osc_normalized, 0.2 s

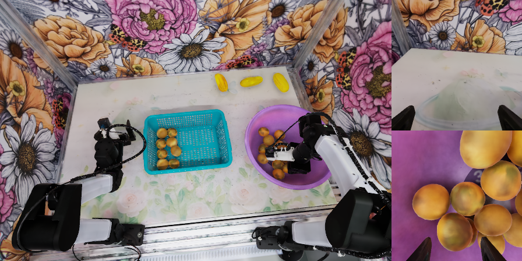R 251 -345 77, -9 -3 -100, 98 -19 -8, 56. L 392 340 116, 95 22 -23, 23 -97 1, 93. Camera 45 4 822, 42 2 -91, 2 -100 -1

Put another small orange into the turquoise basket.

[-0.005, -0.002, -0.047, 0.004, -0.001, -0.001, -0.22, 0.000, 0.000, 0.000, 0.000, 0.000, 0.000, -1.00]
